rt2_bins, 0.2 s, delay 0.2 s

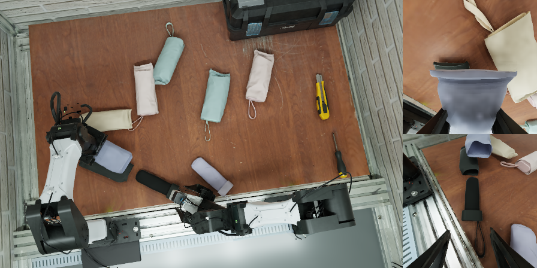R 69 53 66, 41 63 -65, 84 -54 0, 70. L 266 305 77, 0 -1 -100, 81 -58 0, 53. Camera 67 4 1193, 17 -3 -98, -15 -99 1

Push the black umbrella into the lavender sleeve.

0 128 128 128 128 128 128 65 128 128 128 128 127 128 138
